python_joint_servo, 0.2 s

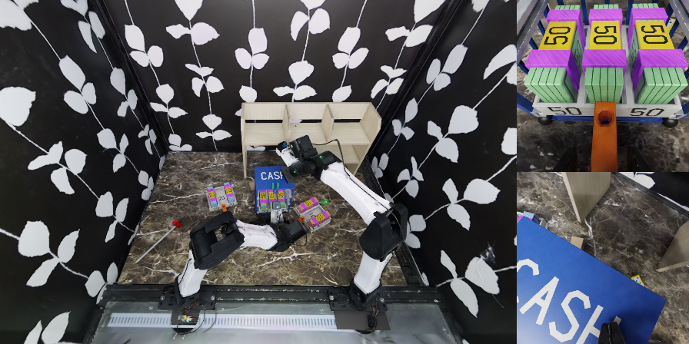R joints 31 105 102 -50 -2 -4, 414 -54 221, 50 34 -80, 57 -82 1, 2. L joints -65 115 66 -14 -52 -55, 300 -14 42, 82 9 -56, 9 -100 -3, 40. Camera -134 55 883, 64 0 -77, 1 -100 1
right.servo_j([0.548, 1.841, 1.785, -0.870, -0.038, -0.072])
right.gripper.move(0.002)
left.servo_j([-1.134, 2.016, 1.153, -0.237, -0.903, -0.957])
left.gripper.move(0.040)

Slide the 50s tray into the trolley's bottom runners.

right.servo_j([0.550, 1.850, 1.791, -0.895, -0.038, -0.068])
right.gripper.move(0.003)
left.servo_j([-1.186, 1.939, 1.147, -0.382, -0.945, -1.062])
left.gripper.move(0.041)
